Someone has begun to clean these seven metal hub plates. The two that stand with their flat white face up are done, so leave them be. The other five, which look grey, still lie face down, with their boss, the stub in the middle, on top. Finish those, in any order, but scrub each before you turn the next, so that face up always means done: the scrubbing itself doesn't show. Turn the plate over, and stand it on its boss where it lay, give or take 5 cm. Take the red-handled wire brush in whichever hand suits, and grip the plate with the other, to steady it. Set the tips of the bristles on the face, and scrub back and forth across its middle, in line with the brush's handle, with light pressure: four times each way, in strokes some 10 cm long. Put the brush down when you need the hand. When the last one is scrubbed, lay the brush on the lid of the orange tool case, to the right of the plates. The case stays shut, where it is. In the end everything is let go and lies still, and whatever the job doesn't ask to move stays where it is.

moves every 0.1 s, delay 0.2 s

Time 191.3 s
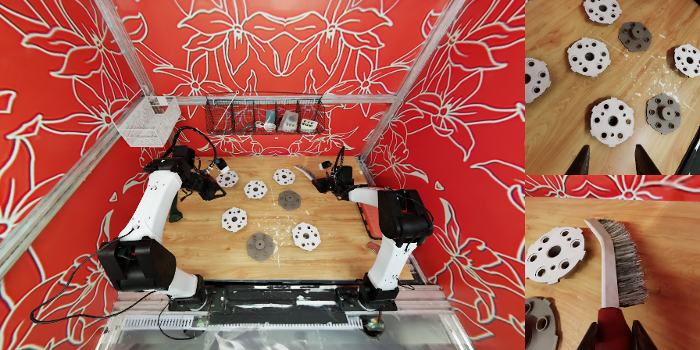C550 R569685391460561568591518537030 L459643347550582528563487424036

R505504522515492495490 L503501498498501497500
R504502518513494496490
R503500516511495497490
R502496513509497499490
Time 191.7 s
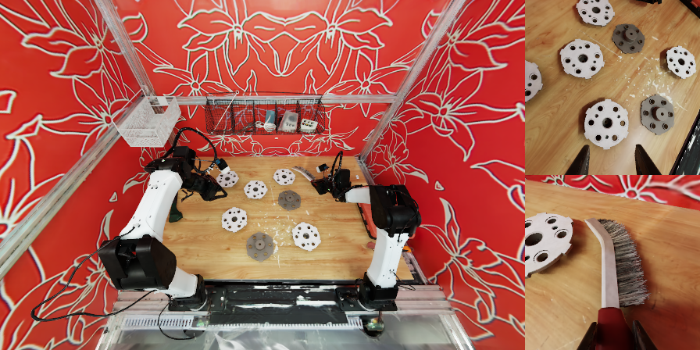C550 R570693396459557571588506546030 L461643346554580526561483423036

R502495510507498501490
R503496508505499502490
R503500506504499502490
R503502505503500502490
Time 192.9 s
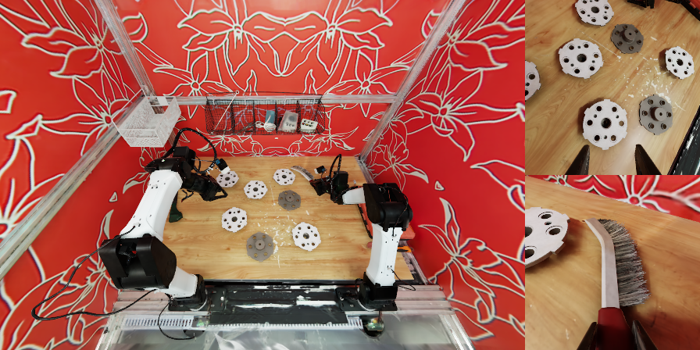C550 R570696400457552574586499550030 L461643346555580525561482423036

R504503501499501502524
R504503500
R503503499
R501502499
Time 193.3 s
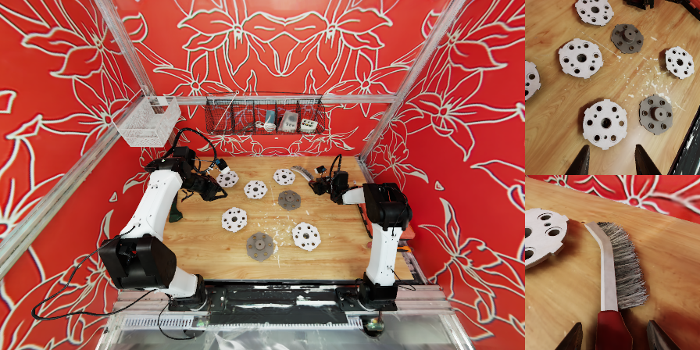C550 R570696400457551574586499551056 L461643346555580525561482423036

hold
R499501499
hold
hold
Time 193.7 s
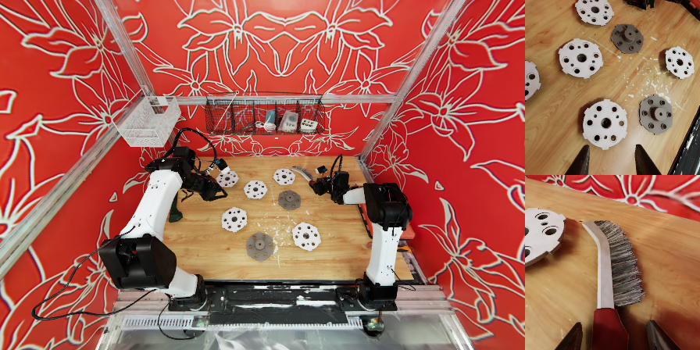C550 R571697400457552574587500550056 L461643346555580525561482423036

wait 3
R500497498
R502492496
R504480492
R505469488
R501460480499498498510
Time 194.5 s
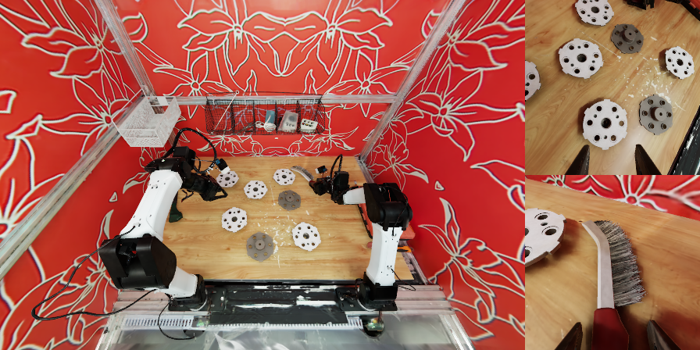C550 R571697400457552574587501550056 L461643346555580525561482423036

R495457473499495496510
R484471465497491493506
R476488459494489491500
R469500455492487490500
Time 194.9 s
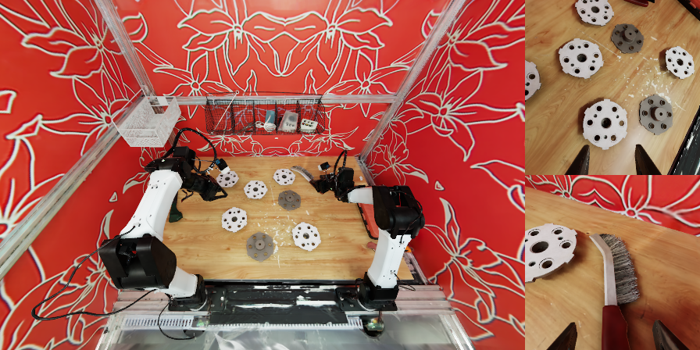C550 R571685396457552574586500551065 L461644346554580525561482423036

R465505454491486488500
R468502455492487488500
R471499457494488487500
R481500465495492489500
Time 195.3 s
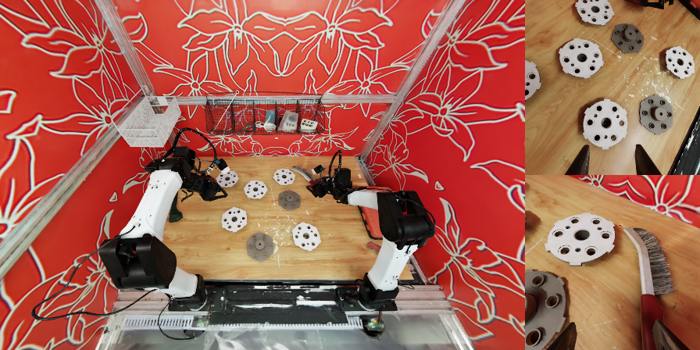C550 R562684385452559564579497562066 L461644346554580525561482423036

R482501465495491488500
R481503463494491488500
R477502458494489487500
R482501464495491489500
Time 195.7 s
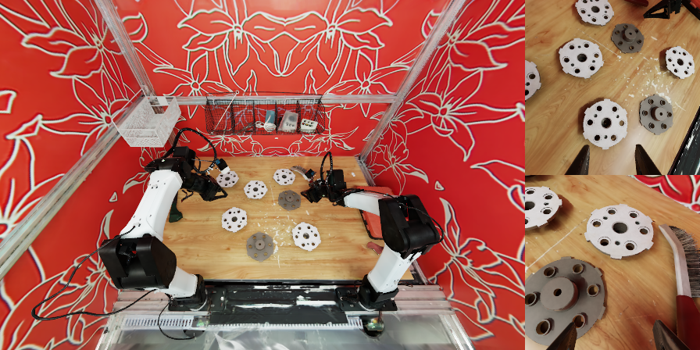C550 R553683376450566556571494570066 L461644346554580525561482423036

R483501464495491488500
R484502463495492487500
R478501459494490486500
R484498466496491489500
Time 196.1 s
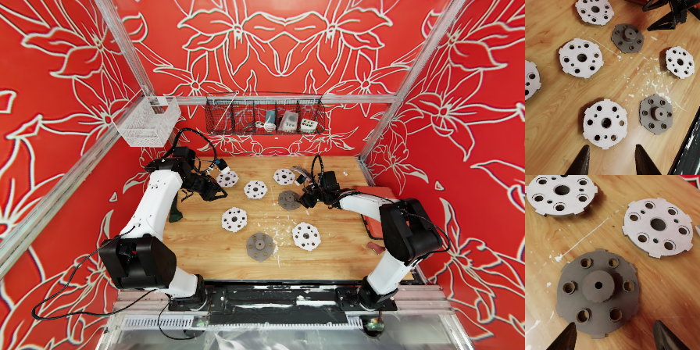C550 R545683367450573547562492578066 L461644346554580525561482423036

R485497468496492489500
R484494469497491488500
R479492466497490488500
R482490472499491490500
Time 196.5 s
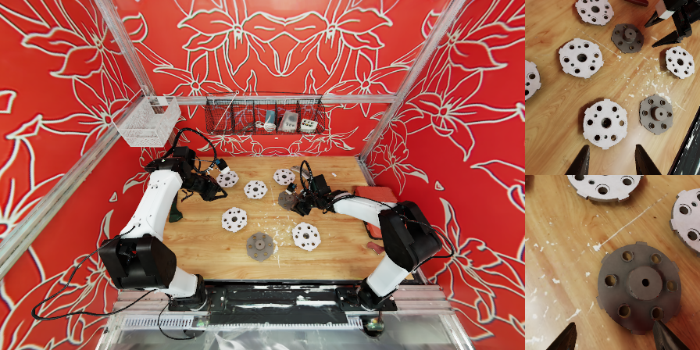C550 R537685357453580537553492584066 L461644346554580525561482423036

R485491471498491490500
R485492470498491489500
R480491466497490488500
R484492471498491490500
